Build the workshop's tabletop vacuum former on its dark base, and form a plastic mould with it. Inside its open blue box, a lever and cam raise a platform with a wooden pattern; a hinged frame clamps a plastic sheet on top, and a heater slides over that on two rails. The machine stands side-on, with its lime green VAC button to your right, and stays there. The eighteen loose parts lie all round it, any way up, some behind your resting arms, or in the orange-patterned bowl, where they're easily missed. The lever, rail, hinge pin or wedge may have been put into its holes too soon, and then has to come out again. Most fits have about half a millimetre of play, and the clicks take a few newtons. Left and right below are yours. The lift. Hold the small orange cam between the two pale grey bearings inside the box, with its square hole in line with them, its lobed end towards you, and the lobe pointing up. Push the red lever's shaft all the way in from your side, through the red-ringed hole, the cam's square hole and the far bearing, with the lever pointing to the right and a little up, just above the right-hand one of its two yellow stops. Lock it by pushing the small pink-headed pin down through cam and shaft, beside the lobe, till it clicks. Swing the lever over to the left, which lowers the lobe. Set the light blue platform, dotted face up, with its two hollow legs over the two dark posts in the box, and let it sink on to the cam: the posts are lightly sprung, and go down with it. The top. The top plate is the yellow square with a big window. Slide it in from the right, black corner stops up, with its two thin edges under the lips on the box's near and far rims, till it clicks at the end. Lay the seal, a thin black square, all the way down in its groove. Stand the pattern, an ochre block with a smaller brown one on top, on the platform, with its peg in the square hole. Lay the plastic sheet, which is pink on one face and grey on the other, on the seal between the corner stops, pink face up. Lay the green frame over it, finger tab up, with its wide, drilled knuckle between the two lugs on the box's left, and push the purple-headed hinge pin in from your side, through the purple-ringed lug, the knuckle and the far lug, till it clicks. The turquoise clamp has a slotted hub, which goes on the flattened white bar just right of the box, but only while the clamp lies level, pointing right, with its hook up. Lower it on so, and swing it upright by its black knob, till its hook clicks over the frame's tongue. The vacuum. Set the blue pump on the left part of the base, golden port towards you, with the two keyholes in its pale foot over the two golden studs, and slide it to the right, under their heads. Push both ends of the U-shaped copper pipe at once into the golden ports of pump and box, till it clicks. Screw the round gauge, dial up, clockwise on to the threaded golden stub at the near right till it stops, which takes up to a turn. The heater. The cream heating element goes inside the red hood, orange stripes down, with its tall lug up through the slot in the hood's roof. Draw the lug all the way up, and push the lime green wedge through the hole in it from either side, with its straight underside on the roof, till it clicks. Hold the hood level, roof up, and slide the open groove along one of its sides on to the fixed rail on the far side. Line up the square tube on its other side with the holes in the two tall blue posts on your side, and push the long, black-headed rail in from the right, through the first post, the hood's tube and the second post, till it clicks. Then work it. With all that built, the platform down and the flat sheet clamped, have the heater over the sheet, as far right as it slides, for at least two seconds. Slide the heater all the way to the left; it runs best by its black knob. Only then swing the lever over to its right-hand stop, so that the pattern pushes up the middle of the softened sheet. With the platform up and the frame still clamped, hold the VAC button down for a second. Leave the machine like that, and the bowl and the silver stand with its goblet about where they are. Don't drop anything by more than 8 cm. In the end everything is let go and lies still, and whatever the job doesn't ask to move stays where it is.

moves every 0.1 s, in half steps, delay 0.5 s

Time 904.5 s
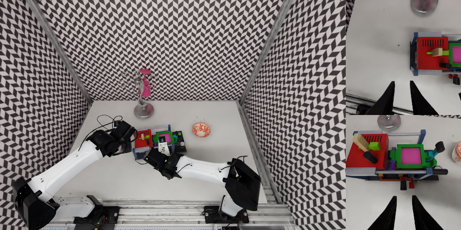C551 R487694342494577563599497513032 L439675345485588545598507518030

R504502506505502498500 L532498500499508489500
R506502506505504498500 L532498500499508489500
R509504505504504495500 L531498502499508489500
R509504505504504495500 L527498503499508489500
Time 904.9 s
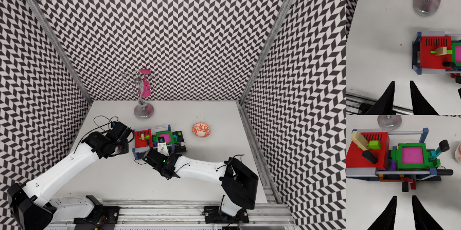C551 R486695343494577563599497513032 L436674343486588546598507519030

R508504503504502495500 L523496506501506490500
R506506502 L519494506503504492500
R504506499 L513494506
R504508499 L507494504
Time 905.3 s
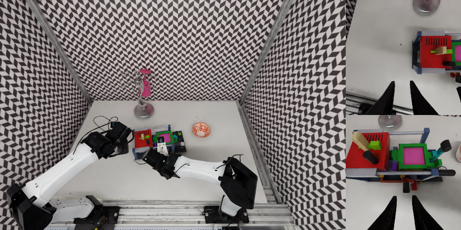C551 R485695343493577564599498513032 L436674343486588545598506518030

R503506497 L503496503
R503506497 L501496503
R503504499 L501496503
R503504499
